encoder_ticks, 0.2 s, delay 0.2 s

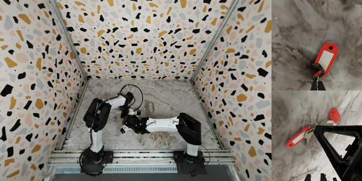R joints 69 110 70 -20 36 -67, 246 74 75, 69 17 -70, 53 54 65, 12. L joints -30 110 72 -53 9 65, 278 120 27, -10 -12 -99, -99 8 9, 3. Camera -144 77 874, 64 -3 -76, -1 -100 3
2838,3299,2845,1818,2458,1280,12,1711,3300,2863,1440,2147,2792,3

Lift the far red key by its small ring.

2838,3299,2845,1818,2458,1280,13,1710,3292,2857,1451,2139,2790,1
